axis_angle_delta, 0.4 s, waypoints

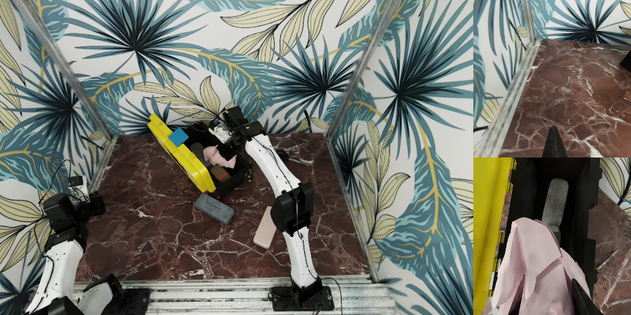R 472 -45 219, 37 38 -85, 72 -69 1, 35. L 312 411 181, 86 14 -48, 17 -99 0, 0. Camera -86 -82 925, 60 -1 -80, -1 -100 0

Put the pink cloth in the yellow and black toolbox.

right position: 1.0 1.9 1.4; rotation: 0.56 -0.50 -0.65 7.5; gripper: 3.0
left position: 0.0 0.0 0.0; rotation: 0.92 0.36 0.17 0.2
